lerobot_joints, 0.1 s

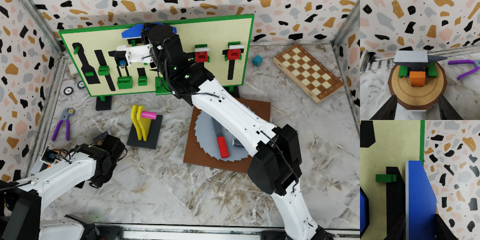R joints 43 130 126 -9 16 -82, 519 114 320, 88 43 -22, 22 4 97, 40. L joints -19 83 34 -55 -64 -106, 199 396 96, 20 88 -43, 98 -21 2, 54. Camera -13 -21 860, 44 7 -90, 3 -100 -6
{"right_j1.pos": 42.8, "right_j2.pos": 129.5, "right_j3.pos": 125.7, "right_j4.pos": -9.5, "right_j5.pos": 16.5, "right_j6.pos": -82.4, "right_grip.pos": 43, "left_j1.pos": -19.0, "left_j2.pos": 82.9, "left_j3.pos": 33.9, "left_j4.pos": -54.6, "left_j5.pos": -63.9, "left_j6.pos": -105.6, "left_grip.pos": 58}

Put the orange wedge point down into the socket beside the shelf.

{"right_j1.pos": 42.8, "right_j2.pos": 129.6, "right_j3.pos": 125.7, "right_j4.pos": -9.8, "right_j5.pos": 16.6, "right_j6.pos": -82.4, "right_grip.pos": 0, "left_j1.pos": -19.1, "left_j2.pos": 82.9, "left_j3.pos": 33.9, "left_j4.pos": -54.6, "left_j5.pos": -63.9, "left_j6.pos": -105.6, "left_grip.pos": 59}
